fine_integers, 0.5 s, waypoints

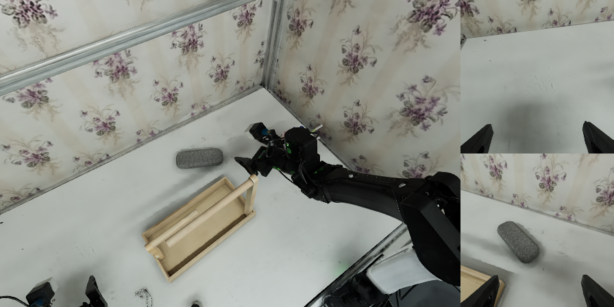R 459 -259 149, 88 29 -38, 34 -93 9, 89. L 389 295 96, 87 -7 -49, -11 -99 -5, 96. Camera 154 6 758, 44 -30 -85, -56 -83 0
45852,-25870,14932,-24634,-5142,-16686,8928,38911,29541,9628,26957,-1911,15833,9580

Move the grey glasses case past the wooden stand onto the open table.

55338,-19136,8271,-23306,-12495,-9436,8784,38912,29541,9629,26957,-1911,15833,9580
